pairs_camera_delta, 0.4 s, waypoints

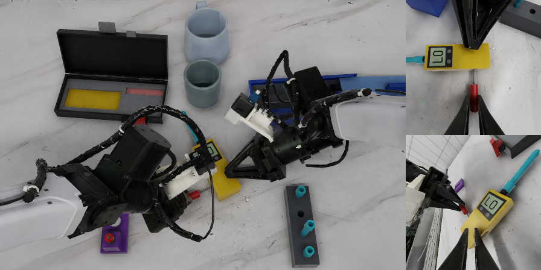R 53 62 716, -85 42 33, 19 -34 92, 10. L -35 111 709, 51 18 84, 45 78 -43, 14. Camera 703, -1 -47 -88

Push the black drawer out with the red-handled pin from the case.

R: position x=+3 y=+6 z=+6 rotation rx=-0.4 ry=+1.8 rz=-1.0 grip=-1 | L: position x=+15 y=-7 z=+3 rotation rx=+0.0 ry=+0.0 rz=-0.2 grip=-6
